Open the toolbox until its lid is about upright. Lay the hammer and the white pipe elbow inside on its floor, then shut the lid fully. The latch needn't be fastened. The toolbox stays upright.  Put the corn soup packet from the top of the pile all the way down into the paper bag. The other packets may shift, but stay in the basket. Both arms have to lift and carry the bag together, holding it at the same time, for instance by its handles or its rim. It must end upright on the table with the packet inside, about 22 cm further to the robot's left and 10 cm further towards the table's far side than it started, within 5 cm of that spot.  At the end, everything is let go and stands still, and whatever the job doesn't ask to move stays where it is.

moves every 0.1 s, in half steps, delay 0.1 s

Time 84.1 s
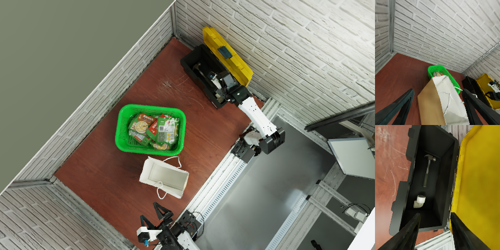C580 R542805361490579560557455569051 L455763209440520577563452561088

R513366530566486490500
R506374538566486490500
R504382546566486490500
R498390550564488490500
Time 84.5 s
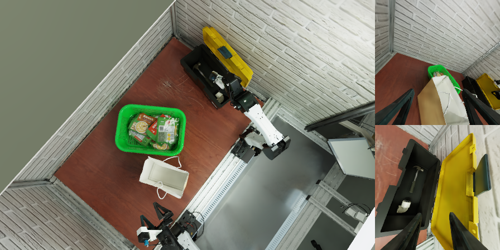C580 R543792364487564575548438562049 L455763209440520577563452561088

R497392554564488492500
R499402548554492495495
R504414539544496500495
R503424530537500504500
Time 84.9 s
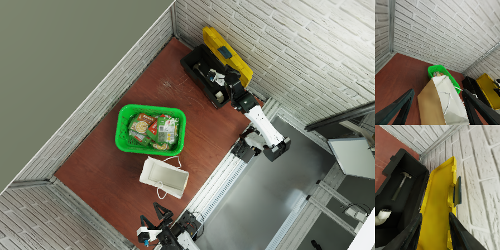C580 R541784371483547587537421550044 L455763209440520577563452561088

R503436524530500504500
R501444521526500504500
R503448522523502506500
R501454521522502505500
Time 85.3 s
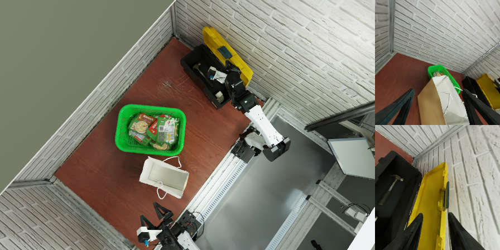C580 R541780373483541590535417544044 L455763209440520577563452561088

R503460516519502506500
R503462511516502508500
R504464508514504509500
R504464506514504509500
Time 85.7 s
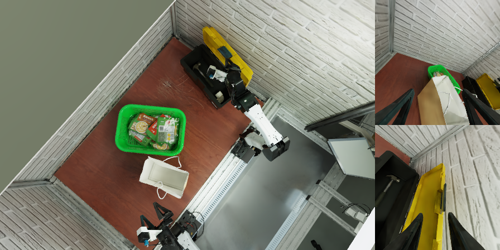C580 R541779375482538591533416542044 L455763209440520577563452561088

R504466506512504508500
R504466506512504508500
R505470504510504508500
R506474502508504507500
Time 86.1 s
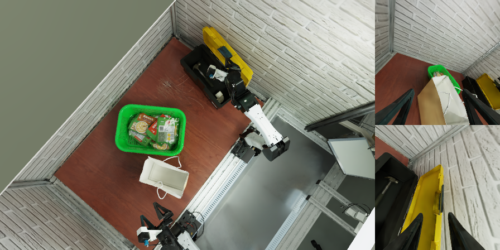C580 R541778376482536592535415540044 L455763209440520577563452561088

R506480500506502506500
R505484497505502504500
R505488497
R503492497
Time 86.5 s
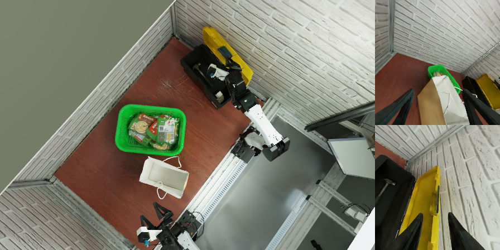C580 R541775376482533593537415537044 L455763209440520577563452561088

hold
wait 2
R498506518
R494512536
R491518554497500501492
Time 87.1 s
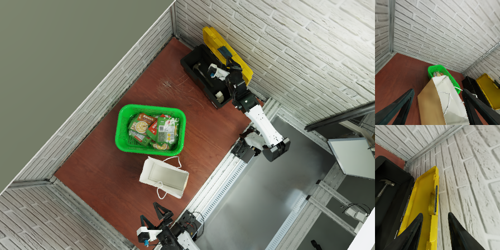C580 R542775377482532593538415536044 L455763209440520577563452561088

R484524562496498501492
R481518559497496501493
R479506552
R480498542503494503500
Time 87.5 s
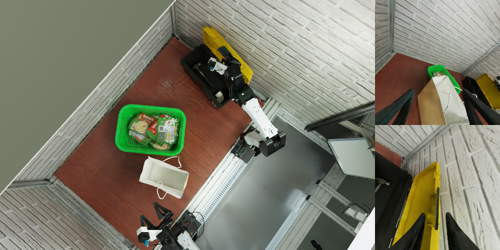C580 R542780386486535593538416538034 L455763209440520577563452561088

R482498536504494501500
R486498525502494501500
R486498516
R488496511500494500492
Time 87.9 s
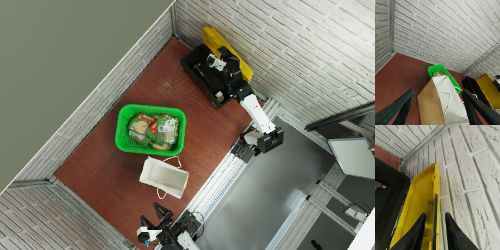C580 R541780389485534593539416537034 L455763209440520577563452561088

R489496509501494498492
R489498509501494498484
R489502509501496498484
R491502508499496497486
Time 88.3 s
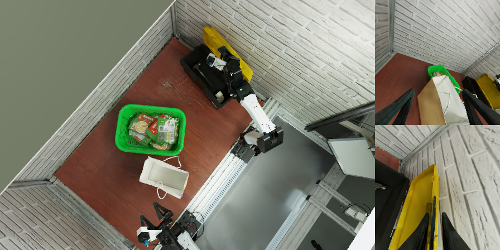C580 R540780390484533593539416537014 L455763209440520577563452561088

R494502504499498497490
R497498501501498498493
R494504498498498499495
R496506499498498499495
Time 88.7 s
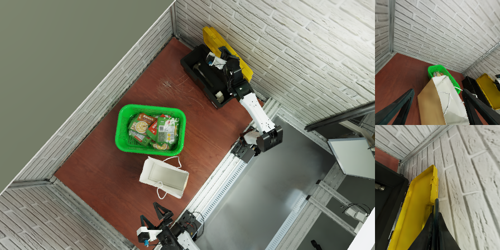C580 R540779391484533593539416537006 L455763209440520577563452561088

R496506499498498499495
R490506492501498496495
R480508485503498492495
R466512474506498489495
R453516463509498484495
R447522455513498481495
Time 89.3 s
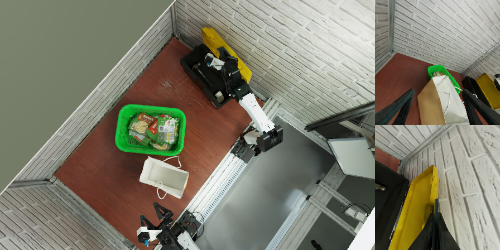C580 R536780389484531594537414535005 L455763209440520577563452561088

R449528451513500479495
R453532451513500479495
R452536453513500479495
R456540456513500479495
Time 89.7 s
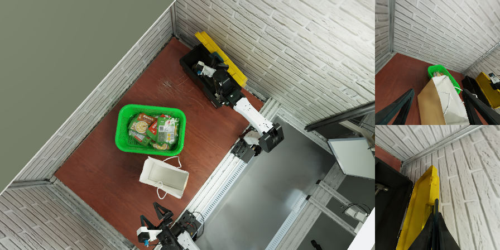C580 R528782383486526596529409529005 L455763209440520577563452561088

R456542456513500479495
R459546459512502477495
R459550463512504477495
R463554467513506475495
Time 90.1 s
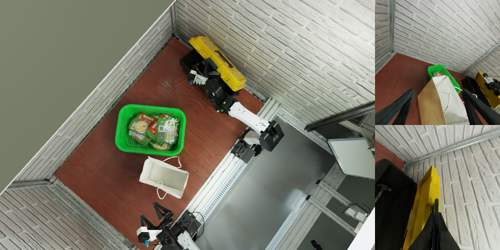C580 R521787377488520597522405523005 L455763209440520577563452561088

R464558469513508475495
R466562474513510475495
R470564477513510475495
R475568479511512474495
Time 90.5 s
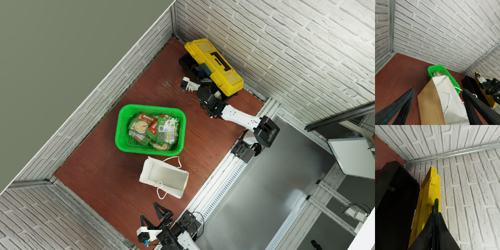C580 R513794372491514599514402515005 L455763209440520577563452561088

R479570480511512474495
R484574484511514474495
R490576486509514472495
R496576488509514472495
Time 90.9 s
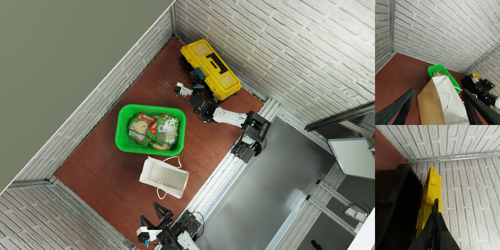C580 R506803370495508600506401508005 L455763209440520577563452561088

R501576492509516472495
R504574493508516471496
R510568495507516473496
R516556495506516475496
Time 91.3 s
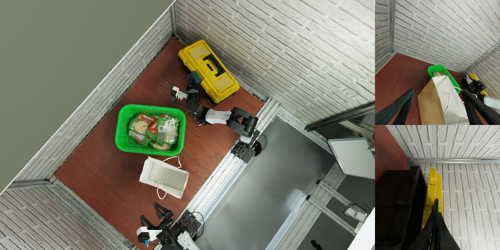C580 R502813369498502600498400502005 L455763209440520577563452561088

R520548496504514476496
R523542495503514478496
R525538496500514481496
R525538496500512481496
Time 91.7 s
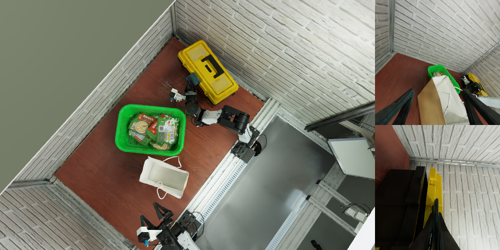C580 R500818369499498600492400498005 L455763209440520577563452561088

R527532496499512483496
R527534494497512482496
R527536494497512482496
R527538494497512484496
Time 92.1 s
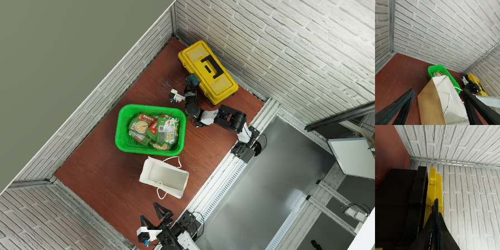C580 R500820369499496600490401496005 L455763209440520577563452561088

R528536497497512484496
R529532495496512486496
R529528495494512487530
R527528494494512487530
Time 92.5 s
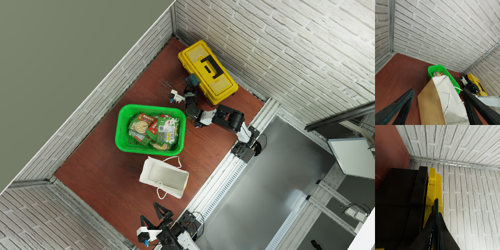C580 R500821368499495600488401495012 L455763209440520577563452561088

R527526496493512489521
R524524497494510492500
R520520498496508492500
R511512497
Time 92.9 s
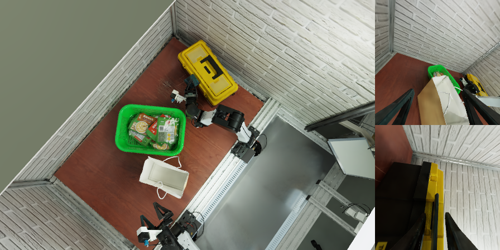C580 R502823368503497600484401497033 L455763209440520577563452561088

R504506499
hold
hold
hold
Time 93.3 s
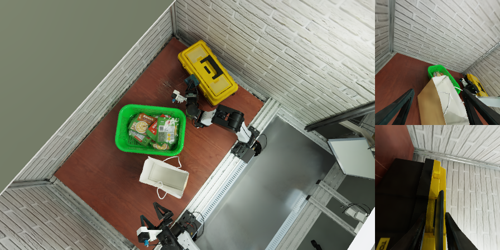C580 R503824368505497600483402498033 L455763209440520577563452561088

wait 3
R496496499497498509486
R492492497494498519486
R494492500494498519472
R496486501497500516479
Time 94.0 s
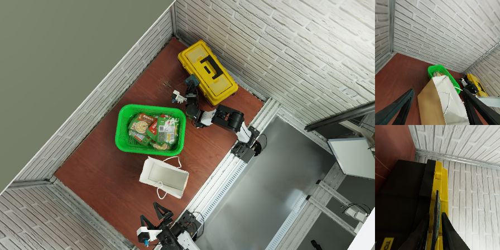C580 R503823368504498600489401499009 L455763209440520577563452561088

R500498500496500507491
R498522499493500502495
R500524500493500502495
R500522500493500502495
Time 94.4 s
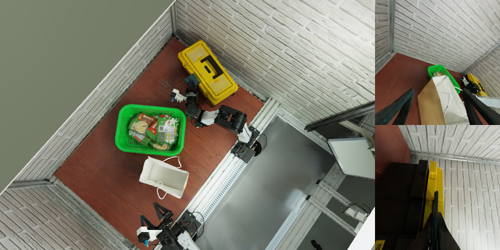C580 R503820368505497600490400498006 L455763209440520577563452561088

R505522497493502502495
R512520496495504503495
R517520493495506503495
R522522490495508503495
R522522490493508502495
R528522490493510502495
R533522488493512502495
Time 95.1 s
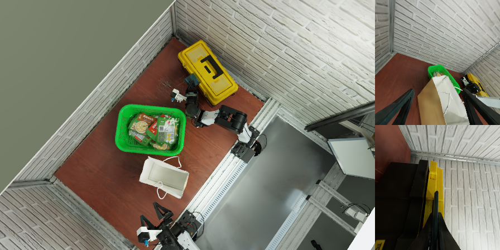C580 R503820368505498600490400498006 L455763209440520577563452561088

R532524487496512501495
R531524489496512501495
R530524491495512503495
R528524490495512503529
